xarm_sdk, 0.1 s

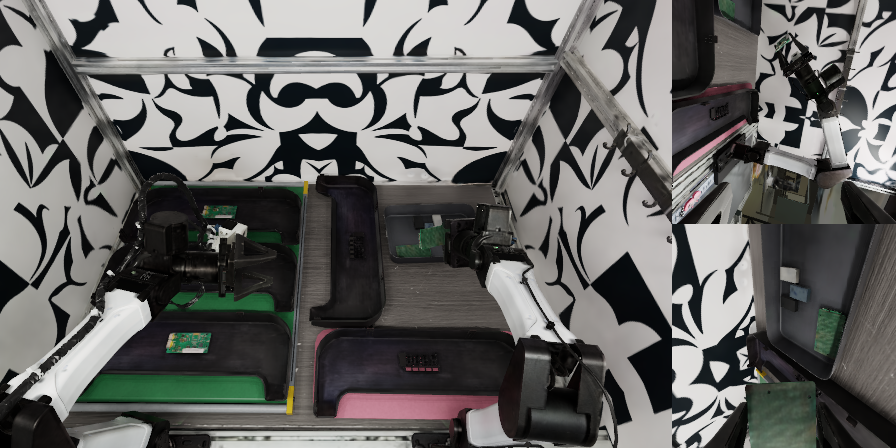R 421 -313 184, 73 15 -67, -67 -5 -74, 47. L 273 80 283, 11 -97 -21, 15 -19 97, 72. Camera -104 -43 911, 61 -1 -79, -1 -100 1
right.set_servo_cartesian([421.3, -313.1, 184.2, -132.3, 3.7, -81.9])
right.set_gripper_position(441)
left.set_servo_cartesian([272.7, 79.5, 282.9, 102.0, 7.0, 8.0])
left.set_gripper_position(677)

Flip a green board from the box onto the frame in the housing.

right.set_servo_cartesian([419.0, -297.9, 236.9, -117.8, 4.1, -78.0])
right.set_gripper_position(341)
left.set_servo_cartesian([282.2, 50.5, 294.8, 101.4, 4.5, 4.6])
